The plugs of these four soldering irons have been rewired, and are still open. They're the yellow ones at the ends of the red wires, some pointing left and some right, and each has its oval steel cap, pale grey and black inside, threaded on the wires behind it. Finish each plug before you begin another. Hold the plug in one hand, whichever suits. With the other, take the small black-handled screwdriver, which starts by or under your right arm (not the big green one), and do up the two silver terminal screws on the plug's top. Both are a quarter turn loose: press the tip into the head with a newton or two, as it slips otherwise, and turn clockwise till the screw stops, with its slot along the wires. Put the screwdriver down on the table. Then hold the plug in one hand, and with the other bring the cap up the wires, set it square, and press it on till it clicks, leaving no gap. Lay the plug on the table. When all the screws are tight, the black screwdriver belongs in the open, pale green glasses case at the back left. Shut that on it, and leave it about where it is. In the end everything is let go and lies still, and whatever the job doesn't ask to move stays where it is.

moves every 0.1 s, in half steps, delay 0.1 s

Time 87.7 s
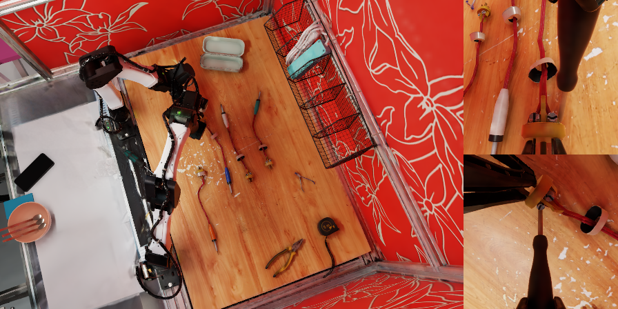C575 R471827362504598517592503460018 L474838380563556446423555466014

R498486496 L500512512509494504500
R498494496 L499512509507496504500
L497508505503498502490
L499504502
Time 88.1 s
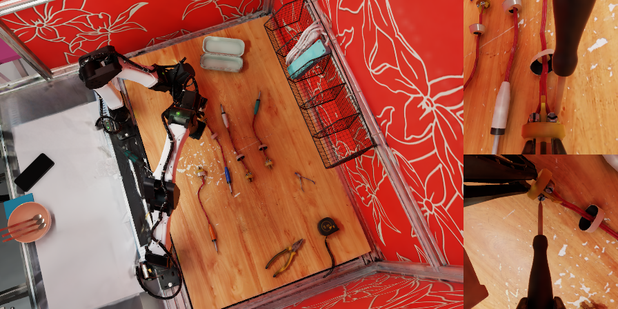C575 R471825361504598518592504460018 L474839382563559450423554467014

R497504498 L500502500501500498504
R497504498
R497502498
R497502498 L500500500498500499490
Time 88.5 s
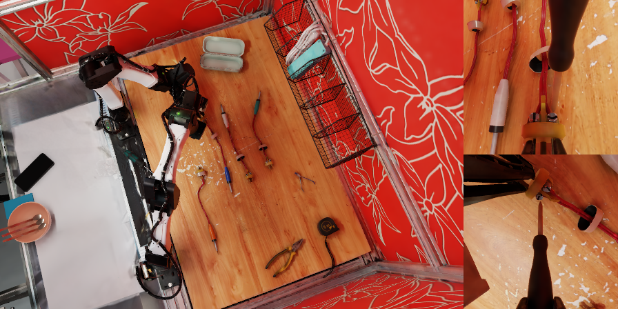C575 R471825361504598518592504460018 L474839382564559450423554467014

R497504498
L498500499500500500504
hold
R499502504
